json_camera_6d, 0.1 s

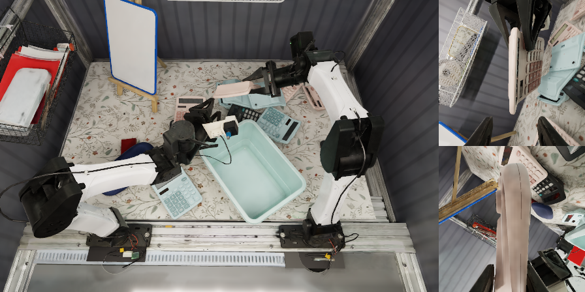R 88 -185 799, -89 13 44, 19 98 10, 29. L -16 -112 768, 45 -75 49, 37 65 66, 45. Camera 870, 0 -46 -89
{"right": {"position": [0.088, -0.185, 0.799], "rotation": [0.416, -0.171, 0.893, 0.192, 0.977, 0.098], "gripper": 0.029}, "left": {"position": [-0.016, -0.112, 0.768], "rotation": [0.813, 0.110, -0.571, 0.374, 0.654, 0.658], "gripper": 0.045}}

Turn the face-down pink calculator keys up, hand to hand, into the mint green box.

{"right": {"position": [0.088, -0.185, 0.799], "rotation": [0.416, -0.171, 0.893, 0.192, 0.977, 0.098], "gripper": 0.000}, "left": {"position": [0.001, -0.143, 0.783], "rotation": [0.783, 0.189, -0.592, 0.342, 0.665, 0.664], "gripper": 0.044}}
